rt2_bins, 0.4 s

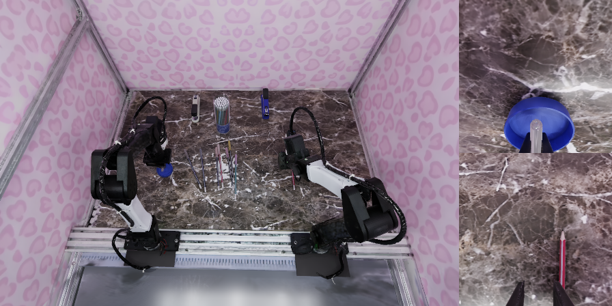R 326 -211 54, 57 4 -82, 5 -100 -2, 24. L 294 305 36, -2 0 -100, -1 -100 0, 8. Camera -163 -3 963, 49 3 -87, 2 -100 -2

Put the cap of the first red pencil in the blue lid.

0 118 169 127 129 130 131 189 128 128 127 128 128 128 255
